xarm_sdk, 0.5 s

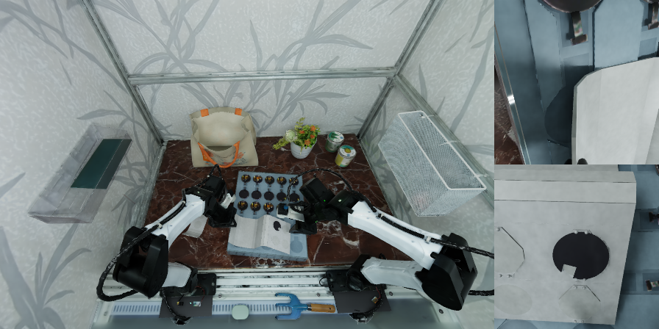R 174 -86 126, 5 49 -87, 99 -14 -3, 50. L 195 136 87, -10 -48 -87, -16 -86 49, 1. Camera -106 65 881, 60 1 -80, -2 -100 -3
right.set_servo_cartesian([173.7, -86.3, 126.0, -178.3, -29.8, 81.0])
right.set_gripper_position(453)
left.set_servo_cartesian([194.6, 136.1, 87.1, 150.5, 0.4, -10.5])
left.set_gripper_position(6)

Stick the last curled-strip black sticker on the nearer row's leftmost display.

right.set_servo_cartesian([178.4, -40.0, 105.8, -178.8, -37.4, 79.2])
right.set_gripper_position(460)
left.set_servo_cartesian([194.7, 136.3, 87.1, 150.6, 0.3, -10.5])
left.set_gripper_position(0)
